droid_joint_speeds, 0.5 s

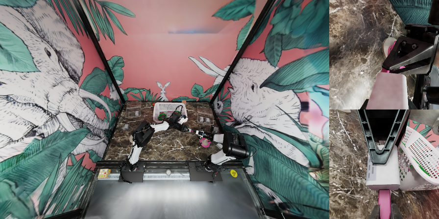R joints -16 91 23 10 -74 -85, 277 -216 92, 43 88 -22, 83 -28 48, 12. L joints -46 119 80 -4 39 -23, 281 -152 117, -7 -85 -52, -62 -37 69, 38. Camera -119 63 900, 63 -1 -77, 0 -100 2

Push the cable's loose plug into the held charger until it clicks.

[0.00, 0.01, -0.01, 0.00, 0.00, 0.00, 1.00, 0.01, -0.01, -0.02, 0.00, 0.02, 0.01, 0.34]
